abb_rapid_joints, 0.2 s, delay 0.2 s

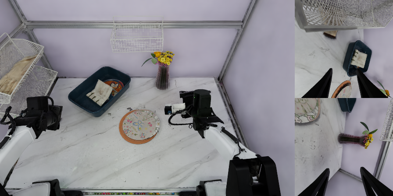R joints 5 73 43 3 -9 -94, 394 -236 192, 85 23 -47, 45 13 88, 69. L joints 6 66 46 -27 -6 -76, 326 353 161, 67 17 -73, 74 -17 65, 55. Camera -129 -74 824, 64 1 -76, 0 -100 0
T_ROB_R: MoveAbsJ [5.0,73.2,42.6,2.7,-8.9,-94.1], vmax, fine, tool0;
T_ROB_R: g_MoveTo 68.7;
T_ROB_L: MoveAbsJ [5.6,66.2,45.5,-26.5,-6.1,-76.0], vmax, fine, tool0;
T_ROB_L: g_MoveTo 55.3;

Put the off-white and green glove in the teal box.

T_ROB_R: MoveAbsJ [5.0,74.1,43.0,2.0,-8.8,-94.3], vmax, fine, tool0;
T_ROB_R: g_MoveTo 69.7;
T_ROB_L: MoveAbsJ [5.0,65.9,45.4,-26.7,-6.6,-76.4], vmax, fine, tool0;
